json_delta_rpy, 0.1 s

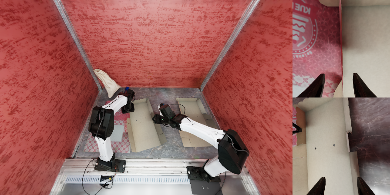R 315 7 103, 40 45 -79, 21 -89 -40, 49. L 389 252 58, 13 9 -99, 32 -95 -5, 45. Camera -43 67 800, 63 4 -77, 8 -100 1

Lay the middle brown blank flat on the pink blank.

{"right": {"position": {"x": 1.3, "y": -4.7, "z": -7.9}, "rotation": {"roll": 0.2, "pitch": 0.1, "yaw": 0.6}, "grip": 0.57}, "left": {"position": {"x": -0.5, "y": 0.9, "z": -3.0}, "rotation": {"roll": 0.1, "pitch": 0.1, "yaw": 0.3}}}
